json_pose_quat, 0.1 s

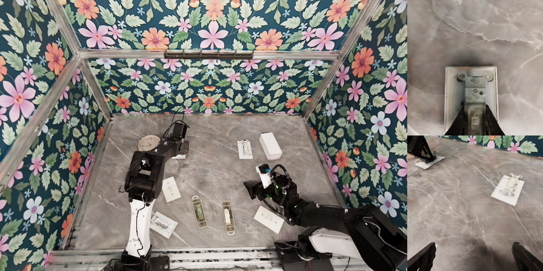R 281 -173 79, 79 37 -48, 42 -91 -1, 91. L 514 146 23, 53 -6 -85, -11 -99 0, 21. Camera -108 106 923, 61 -8 -79, -11 -99 2
{"right": {"position": [0.281, -0.173, 0.079], "rotation": [0.114, -0.842, -0.184, -0.495], "gripper": 0.091}, "left": {"position": [0.514, 0.146, 0.023], "rotation": [0.016, 0.960, -0.053, 0.275], "gripper": 0.021}}

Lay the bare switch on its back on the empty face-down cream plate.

{"right": {"position": [0.281, -0.173, 0.078], "gripper": 0.092}, "left": {"position": [0.515, 0.148, 0.023], "rotation": [0.016, 0.960, -0.050, 0.275], "gripper": 0.000}}
